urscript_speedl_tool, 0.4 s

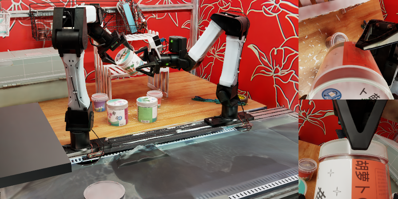R -54 332 1431, -96 -2 -29, -27 -37 89, 90. L -109 300 1411, 60 68 42, 76 -65 -2, 84. Camera 550, 0 33 95, 100 0 0

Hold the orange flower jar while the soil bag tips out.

speedl(in_tool([-0.001, -0.001, 0.041, 0.00, 0.01, 0.00]), a=5) # right
rq_move(0) # right
speedl(in_tool([-0.003, 0.000, 0.001, 0.00, -0.01, -0.02]), a=5) # left
rq_move(60) # left
